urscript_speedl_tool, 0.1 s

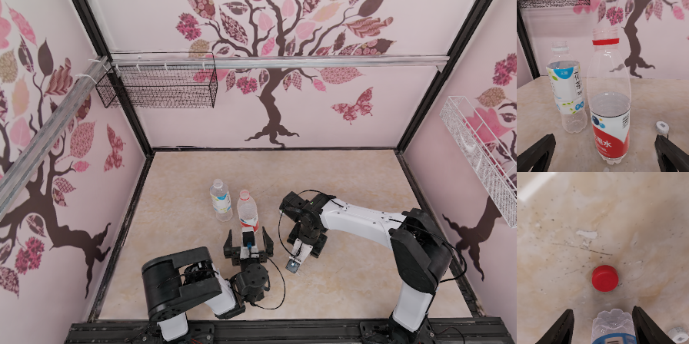R 138 818 377, -2 100 2, -85 -3 53, 57. L -41 741 393, -12 2 99, 99 2 11, 93. Camera 874, -1 76 65, 100 1 0

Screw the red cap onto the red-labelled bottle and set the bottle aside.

speedl(in_tool([-0.001, 0.016, 0.029, 0.04, 0.01, -0.02]), a=5) # right
rq_move(101) # right
speedl(in_tool([0.007, 0.010, 0.005, 0.01, 0.03, -0.01]), a=5) # left
rq_move(1) # left
